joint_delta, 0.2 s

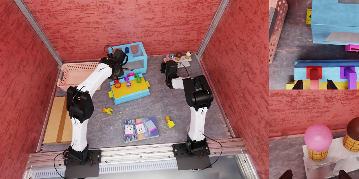R joints 9 122 68 33 17 8, 571 -267 101, 93 -16 -33, -17 -99 0, 57. L joints -28 124 114 -58 -19 -38, 470 112 144, 48 11 -87, 24 -97 0, 29. Camera -119 4 887, 53 -1 -85, -6 -100 -2

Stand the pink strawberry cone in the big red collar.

R500504504498505504501 L500500500500500500501
